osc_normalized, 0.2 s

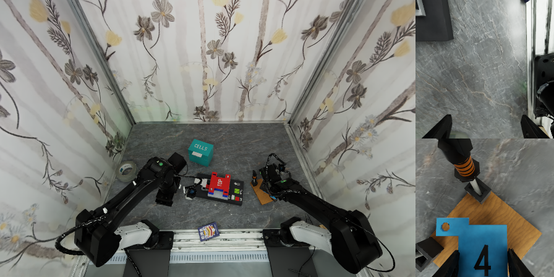R 227 -283 61, 42 -24 -87, -52 -85 -2, 54. L 153 211 158, -1 2 -100, -98 22 2, 80. Camera -130 52 908, 63 -1 -78, -2 -100 0

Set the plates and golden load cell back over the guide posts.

[0.000, 0.000, -0.039, 0.000, 0.000, 0.000, 0.01, 0.000, 0.000, 0.000, 0.000, 0.000, 0.000, -0.67]
